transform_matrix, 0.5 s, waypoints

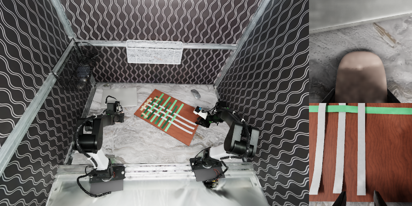R 266 -320 72, 35 45 -82, 78 -63 -1, 34. L 389 256 16, 55 -11 -83, -18 -98 0, 55. Camera -142 83 885, 59 -11 -80, -12 -99 4
right matrix: 0.520 0.779 0.350 0.266 0.639 -0.627 0.446 -0.320 0.567 -0.008 -0.824 0.072; gripper: 0.034
left matrix: 0.813 -0.184 0.553 0.389 -0.151 -0.983 -0.105 0.256 0.563 0.002 -0.827 0.016; gripper: 0.055

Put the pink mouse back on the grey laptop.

right matrix: 0.521 0.779 0.350 0.266 0.638 -0.627 0.446 -0.320 0.567 -0.009 -0.824 0.072
left matrix: 0.811 -0.193 0.553 0.401 -0.158 -0.981 -0.110 0.256 0.563 0.002 -0.826 0.070; gripper: 0.046
